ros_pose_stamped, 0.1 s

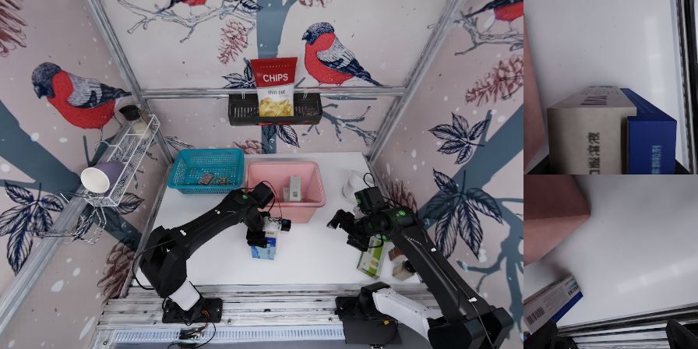R 201 -214 184, 26 32 -91, -51 -76 -41, 86. L 213 48 142, -4 -33 -94, -99 13 0, 68. Camera -122 61 886, 65 0 -76, -1 -100 0
right_pose: {position: {x: 0.2014, y: -0.2140, z: 0.1841}, orientation: {x: -0.934, y: 0.288, z: -0.079, w: 0.194}}
right_gripper: {position: 0.0859}
left_pose: {position: {x: 0.2128, y: 0.0480, z: 0.1416}, orientation: {x: 0.650, y: -0.741, z: 0.110, w: 0.127}}
left_gripper: {position: 0.0683}

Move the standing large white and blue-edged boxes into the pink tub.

right_pose: {position: {x: 0.2015, y: -0.2140, z: 0.1843}, orientation: {x: -0.934, y: 0.288, z: -0.080, w: 0.194}}
right_gripper: {position: 0.0866}
left_pose: {position: {x: 0.2124, y: 0.0469, z: 0.1501}, orientation: {x: 0.650, y: -0.741, z: 0.112, w: 0.127}}
left_gripper: {position: 0.0591}
